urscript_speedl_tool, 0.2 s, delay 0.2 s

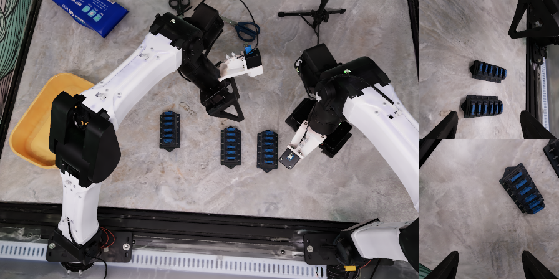R 202 713 231, 1 100 -5, -73 4 69, 69. L 40 703 306, 62 71 -33, 7 -47 -88, 69. Camera 845, -3 95 31, 100 3 0

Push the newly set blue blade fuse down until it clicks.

halt
